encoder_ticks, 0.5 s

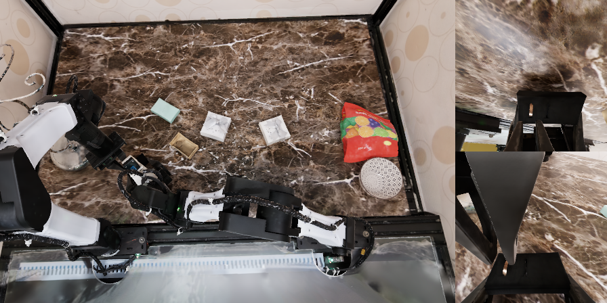R joints 79 135 76 28 33 17, 201 235 31, 67 60 -43, 67 -74 1, 70. L joints 2 98 58 -69 15 -38, 208 271 60, -30 -28 -91, 69 -73 0, 13. Camera 4 -27 811, 30 0 -95, -3 -100 -1
2945,3581,2912,2369,2424,2239,70,2068,3165,2709,1261,2221,1616,13

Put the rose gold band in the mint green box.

2945,3581,2912,2369,2424,2239,67,2054,3185,2688,1299,2212,1631,13
